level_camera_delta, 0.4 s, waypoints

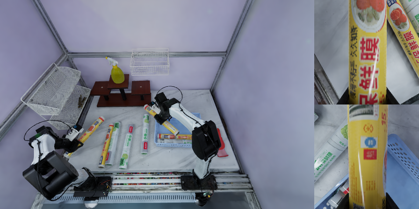R 15 741 471, -20 95 25, 72 -3 69, 38. L -486 769 316, 22 90 37, 88 -2 -48, 38. Camera 884, -1 78 63, 100 1 0

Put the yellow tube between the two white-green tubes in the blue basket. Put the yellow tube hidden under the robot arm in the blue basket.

R591504531497430504462 L500500500500500500462
